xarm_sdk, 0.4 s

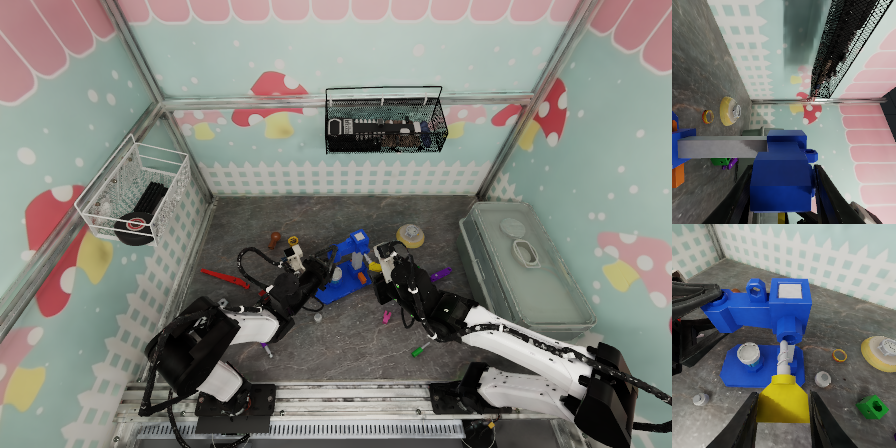R 274 -68 201, 78 40 -49, 47 -88 2, 37. L 328 51 196, 79 -61 4, -3 2 100, 42. Camera -115 47 883, 63 -1 -78, -1 -100 0
right.set_servo_cartesian([273.8, -68.3, 201.0, 177.4, -60.6, 30.1])
right.set_gripper_position(342)
left.set_servo_cartesian([328.1, 50.9, 195.7, 87.7, -0.3, 52.6])
left.set_gripper_position(388)

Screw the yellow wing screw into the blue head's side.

right.set_servo_cartesian([282.6, -64.8, 204.5, 177.8, -61.3, 29.4])
right.set_gripper_position(226)
left.set_servo_cartesian([328.9, 51.6, 195.7, 87.7, -0.4, 52.9])
left.set_gripper_position(245)
